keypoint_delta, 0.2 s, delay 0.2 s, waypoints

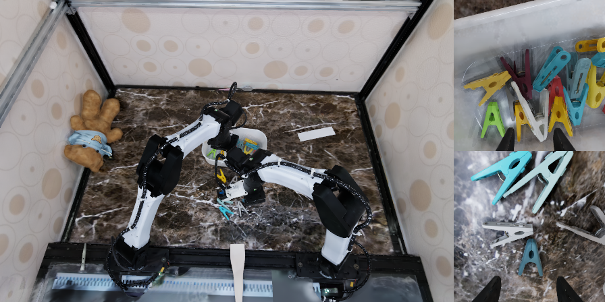R 85 906 342, 0 100 0, -23 0 97, 57. L -1 906 535, 10 98 16, 94 -4 -34, 35. Camera 961, 0 87 50, 100 0 0

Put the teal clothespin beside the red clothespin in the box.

R502499502499501497498500506 L500499500505500501496500503
